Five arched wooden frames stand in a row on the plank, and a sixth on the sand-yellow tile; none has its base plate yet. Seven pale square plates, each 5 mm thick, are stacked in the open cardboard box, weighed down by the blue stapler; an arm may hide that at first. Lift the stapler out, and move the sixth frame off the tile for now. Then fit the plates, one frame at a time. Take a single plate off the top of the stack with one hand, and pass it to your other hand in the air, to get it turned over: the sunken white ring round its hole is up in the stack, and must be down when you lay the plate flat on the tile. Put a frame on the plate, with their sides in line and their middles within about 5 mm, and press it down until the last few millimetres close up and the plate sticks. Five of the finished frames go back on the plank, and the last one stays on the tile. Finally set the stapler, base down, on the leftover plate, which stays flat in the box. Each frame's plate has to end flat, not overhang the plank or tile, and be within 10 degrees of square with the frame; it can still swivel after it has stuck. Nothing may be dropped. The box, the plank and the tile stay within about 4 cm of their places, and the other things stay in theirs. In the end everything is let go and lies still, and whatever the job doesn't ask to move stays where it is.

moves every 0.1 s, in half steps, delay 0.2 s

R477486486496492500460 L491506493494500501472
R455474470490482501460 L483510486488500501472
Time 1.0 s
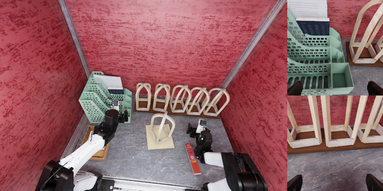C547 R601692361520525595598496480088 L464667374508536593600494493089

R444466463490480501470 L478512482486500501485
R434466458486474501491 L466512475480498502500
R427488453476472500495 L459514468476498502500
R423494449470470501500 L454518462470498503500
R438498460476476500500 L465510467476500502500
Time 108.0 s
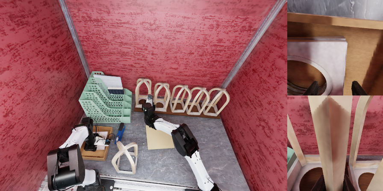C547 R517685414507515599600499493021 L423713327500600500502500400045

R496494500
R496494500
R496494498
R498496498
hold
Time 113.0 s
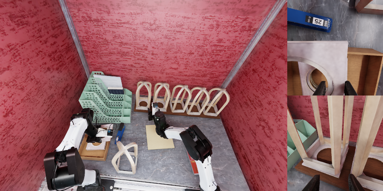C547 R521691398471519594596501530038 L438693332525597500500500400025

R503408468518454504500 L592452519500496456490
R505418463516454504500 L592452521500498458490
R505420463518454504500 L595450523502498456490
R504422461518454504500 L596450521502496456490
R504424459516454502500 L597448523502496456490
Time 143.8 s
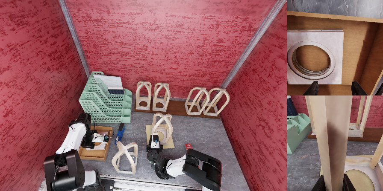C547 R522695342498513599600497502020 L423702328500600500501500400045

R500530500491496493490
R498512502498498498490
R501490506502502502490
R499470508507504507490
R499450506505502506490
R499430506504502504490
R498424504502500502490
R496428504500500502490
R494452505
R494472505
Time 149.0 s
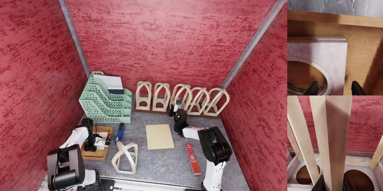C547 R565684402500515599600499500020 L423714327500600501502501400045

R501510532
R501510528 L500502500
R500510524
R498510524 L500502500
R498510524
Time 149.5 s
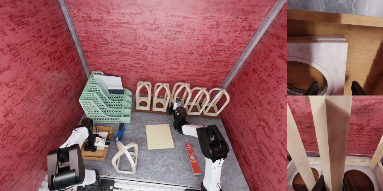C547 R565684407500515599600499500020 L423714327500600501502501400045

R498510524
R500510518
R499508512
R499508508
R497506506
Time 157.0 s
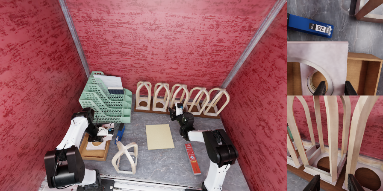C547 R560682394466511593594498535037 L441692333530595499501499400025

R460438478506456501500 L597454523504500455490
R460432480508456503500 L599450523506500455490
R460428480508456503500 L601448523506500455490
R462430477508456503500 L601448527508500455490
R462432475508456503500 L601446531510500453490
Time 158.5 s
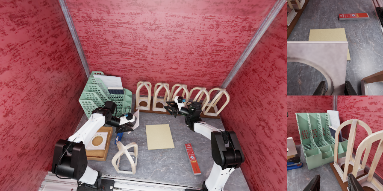C547 R542661383411501546546494588037 L490674343585553497498498400025

R474488476490458503500 L581442531507508451490
R471486475490458505500 L583438530507508449490
R471488475490458503500 L579432533509508451490
R474488476490460503500 L575432529512510453490
R480488480492470503500 L554438521513508463490
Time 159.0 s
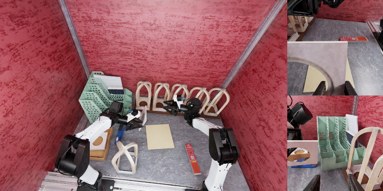C547 R537658380403499524524494597037 L505669347595531495497494400025

R484490483494480503500 L544436518515508466490
R487494489494488501500 L539440512515506470490
R487494493494492501500 L539446508515508472490
R488496497494494501500 L535454505516506474490
R490496499494494501500 L528456503516506478490
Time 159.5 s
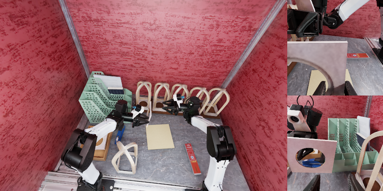C547 R536657377401498512512496599037 L514664352599514493495492400024

R490498501496496500500 L524458502516504480490
R496500500 L522458500516504480490
L522460500516504480490
L522462500516504482490
L516466497517504484490
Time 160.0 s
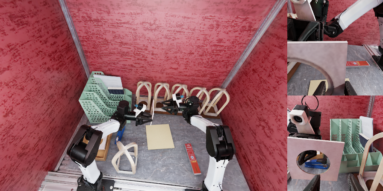C547 R534656377400498509509497600037 L519662354600506492492491401024

L512466495517502488490
L506468495519502490490
L505470493519502490490
L505472493517502492490
L505472493517502492490
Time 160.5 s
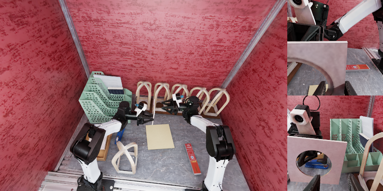C547 R534656377400498509509498600037 L520661354600502491491491401024

L506476495515500493490
L504480498514500495490
L500484500510500495490
L500490500
L500492502
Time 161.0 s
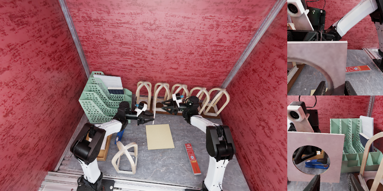C547 R534656377400498509509498600037 L521659353599500490490497401024

hold
hold
hold
R480506504498500498506
R464508505496502498506
R454510506
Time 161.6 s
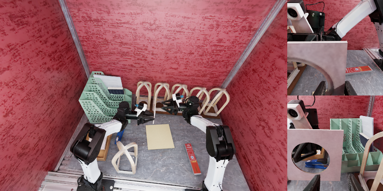C547 R534656377400498509509498600038 L521658353599499490490499401024

R457510510496504498500
R473508515498506498500
R481506516500508498500
R485502515502508500500
R481502514
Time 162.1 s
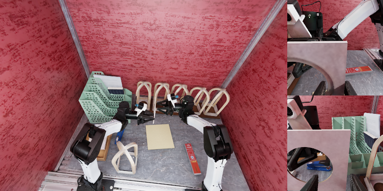C547 R527658376400500507507502600043 L521657353599499490490499401024

R479500512
R479500512
R479498510
R485498509
R491498509
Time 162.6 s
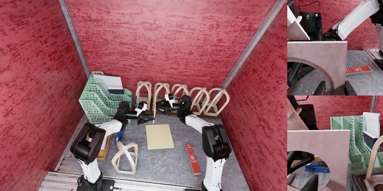C547 R524658377400500508508502600043 L521657353599499490490499401024

R495498511
R497498510
R499500508
hold
hold
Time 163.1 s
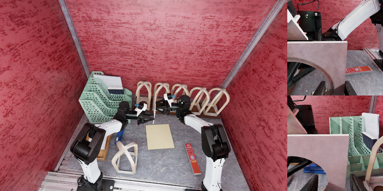C547 R522658378400500510510502600043 L521658353599499490490499401024

hold
hold
hold
R500498500500498500460
R500498500500498500460
R500500500500500500474
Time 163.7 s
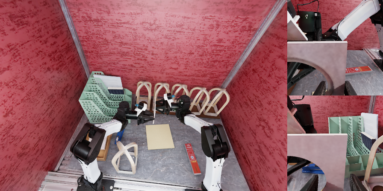C547 R522658379401500510510501599035 L521658353599499490490499401024

R500500498500500500474
R500500498500500500474
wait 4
L500500498500500500522
L500500498500500500522
L500500498500500500519
hold
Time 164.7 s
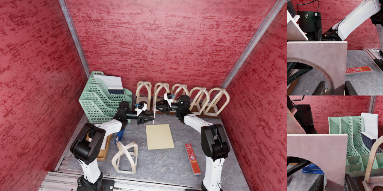C547 R522658379401500510510501599027 L521658354600499490490499400035

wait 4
R520504496497500494490 L482502500
R540506496497500490490 L466502501
R542512494494498478490 L443512491501498510500
R535506491495498470490 L422520481504494520500
R527490487497496468490 L421524473504496524500
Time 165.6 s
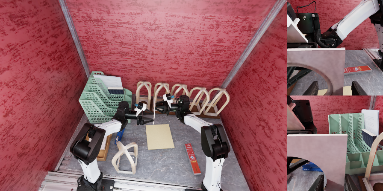C547 R523662379401503510511503599027 L519658354600500490490498401045

R520490480497494464490 L422542463503496532500
R522504476492494459490 L426566457498496540500
R520516474490494461490 L436568460496496539500
R522544474484496459490 L430564456498496542500
R519570472476496456490 L423564455498496544500
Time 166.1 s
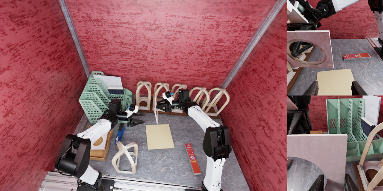C547 R526659380403523511510498599027 L505660350599515496496502400045

R516568474476496460490 L428556459498496540500
R513556473480496460490 L424554457498498542500
R513548469482494459490 L420552457496500545500
R512538473484494463490 L426544465498502540500
R512542475484494463490 L422544465496504541500
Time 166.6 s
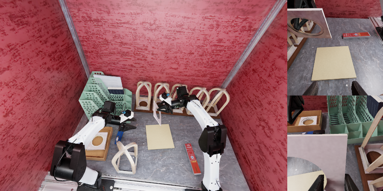C547 R528667379412547508509501600027 L492669346593538502501503400045

R513548473482496459490 L418548463494504543500
R513546473484496463490 L423544467492504539500
R513548473484496461490 L421546467492504541500
R515550470484498459490 L419548467490506543500
R516544474486498463490 L425544469490506539500
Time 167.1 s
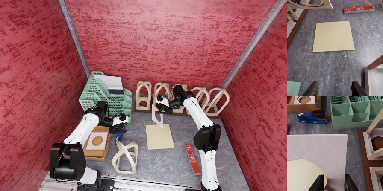C547 R529674377426567505507501600027 L477676343580559505502505400045

R515548472486498461490 L421544467490504541500
R517550472488498459490 L418546465488504541500
R518546474488498463490 L424542465489504537500
R519550470488498461490 L422544461490504539500
R519554470490500459490 L420544457488504541500
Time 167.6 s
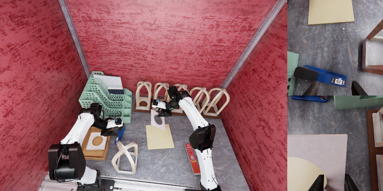C547 R530682375444583502506502600027 L462683341563578505502505400045

R519550472490500463490 L425542455487504537500
R521558466490502461490 L423544451488502539500
R523560464492504459490 L421546447488502541500
R523554468494506462490 L427542451487502537500
R519540472503506464490 L421542455490502539500
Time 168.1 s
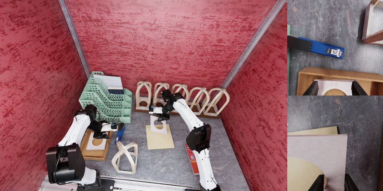C547 R532692370466594498504503600027 L448690338542591505502504400045

R518532476509508465490 L418544458490502541500
R518522480509508469490 L426542459492502539500
R515514489510508477490 L428536463491502537500
R512508499511508485490 L435532466493502533500
R512506499507508489490 L441530467493502531500
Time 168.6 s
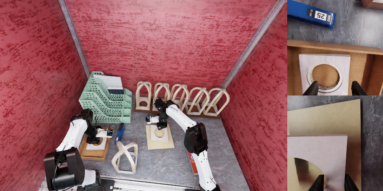C547 R534708363491599495505505600027 L434697332519598503502503400045

R508500499507506493490 L451528466492502525500
R504492498506504497490 L461524472492504521500
R501496494 L474516476491502513500
R502492496 L486512479491504507500
R500490496 L494510480492502503500
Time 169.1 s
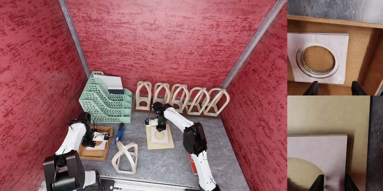C547 R536714363499600499506501600027 L424701330502600504502503400045

R500490496 L498510478492502501500
R499492494 L498510478492502499500
R499496494 L500508476490502499500
R499496494 L500506480492502499500
R499496494 L502506484492502499500
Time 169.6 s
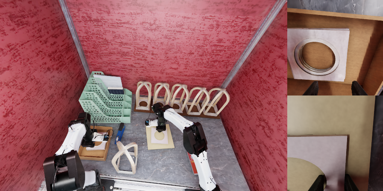C547 R536716364499600500506500600027 L422701330499600504502504400045

R499496494 L503504486494500499500
R501496492 L503502490
R501496492 L501502494
R499496494
R499496494
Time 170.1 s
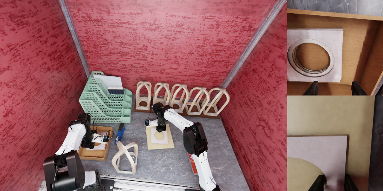C547 R536716364498600501506499600027 L423702327500600501501501400045

R499496494
R499496494
R499496494
R499496494
R499496494
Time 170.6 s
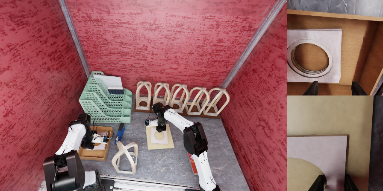C547 R536716364498600501508499600027 L423702327500600500501500400045

R500496496
R500496496
R500496496
R500496496
R500496496
R500496498
hold
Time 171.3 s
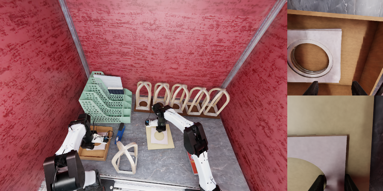C547 R535716363498600500508500600026 L423702327500600500501500400045

hold
hold
R502498504
R502498504
R501498506
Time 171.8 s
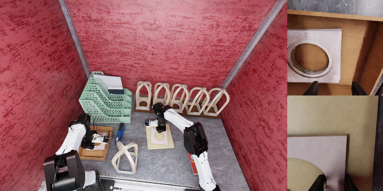C547 R535716362497600499508501600026 L423702327500600500501500400045

R501498508
R501498508
R501498508504500498514
R501498508504500498514
R501498508504500498512
R501498506
R501498506
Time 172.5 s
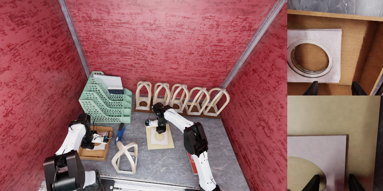C547 R536716362498600498508502600039 L423702327500600500501500400045

R500500504
R498498504
R498500502
R498466500500500502500
R500434496498502502500
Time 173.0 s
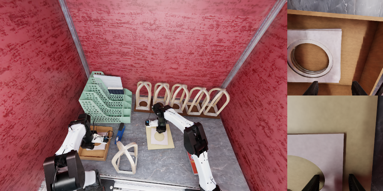C547 R536716363499600500508501600039 L423702327500600500501500400045

R522416500497512512500
R548416497496524520500
R570444493495534529500
R582474500495542535500
R575502503497542536500
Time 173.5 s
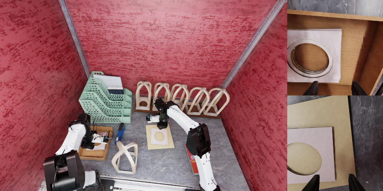C547 R538703366492600505513496599039 L423702327500600500501500400045

R560510514504540540500
R553506525510540541500
R549498532516542543500
R552492535520542542500
R554492537522542542500
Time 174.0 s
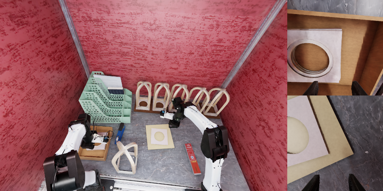C547 R556701366477597510539500592039 L423702327500600500501500400045

R554490539524542540500
R554492539526542540500
R554490539528540538500
R556488541530540537500
R558484545533540535500
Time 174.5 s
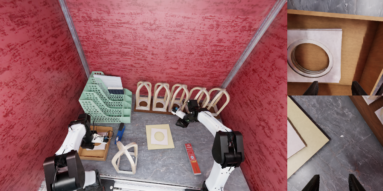C547 R571699371465588530564499577039 L423702327500600500501500400045

R560482545535542533500
R563480546539540530500
R565478546541540528500
R567476548543540526500
R569474548544540524500
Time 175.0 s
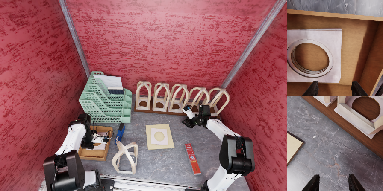C547 R585699376464576554583499556039 L423702327500600500501500400045

R571470548546540522500
R575466547548542520500
R579464547550542515500
R583464546549544511500
R588468544549544507500
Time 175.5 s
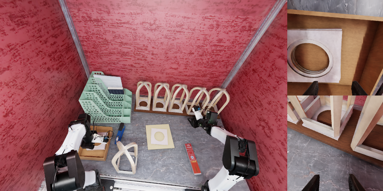C547 R599698381474559577595500532039 L423702327500600500501500400045

R590480540547546508500
R588494534543544506500
R579498527539540504500
R570494522534536503500
R551492513526526502500
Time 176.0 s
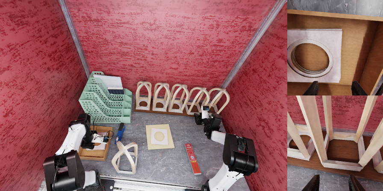C547 R613693388494536593600498507039 L423702327500600500501500400045

R545496508522522500500
R541504504518520500500
R540512502516518500500
R538518500512518501500
R536516501512516501500
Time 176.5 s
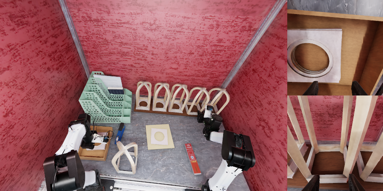C547 R620690391506523597600497494039 L423702327500600500501500400045

R534512501512516501500
R534512501512516501500
R532512501512514501500
R526512500510510501500
R522510498508508501500
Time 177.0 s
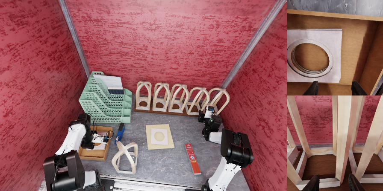C547 R624690392513518597599497487039 L423702327500600500501500400045

R518510498506506501500
R516510499506506501500
R516512499504504502500
R514512497
R508506497
